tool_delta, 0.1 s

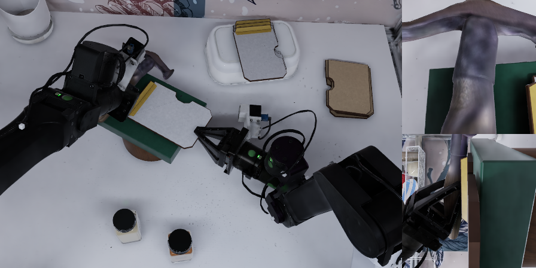R 29 707 363, -87 1 50, 1 100 -1, 5. L -133 690 458, 19 71 67, 85 22 -48, 31. Camera 833, 4 89 45, 100 -4 0

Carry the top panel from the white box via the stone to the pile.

R500500500500500500495 L507522497496502504470
